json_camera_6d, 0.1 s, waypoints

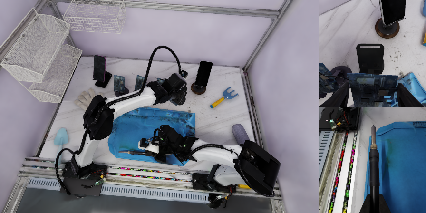R -58 218 822, -77 32 55, 4 -84 55, 11. L 93 -75 906, 37 -13 92, 81 54 -25, 62. Camera 889, 3 -50 -86
{"right": {"position": [-0.058, 0.218, 0.822], "rotation": [-0.638, -0.445, -0.628, 0.044, -0.836, 0.548], "gripper": 0.011}, "left": {"position": [0.093, -0.075, 0.906], "rotation": [0.461, -0.833, -0.304, 0.806, 0.537, -0.250], "gripper": 0.062}}

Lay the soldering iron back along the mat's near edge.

{"right": {"position": [-0.060, 0.204, 0.827], "rotation": [-0.624, -0.454, -0.636, 0.112, -0.858, 0.502], "gripper": 0.000}, "left": {"position": [0.097, -0.098, 0.884], "rotation": [0.394, -0.838, -0.378, 0.822, 0.506, -0.264], "gripper": 0.057}}
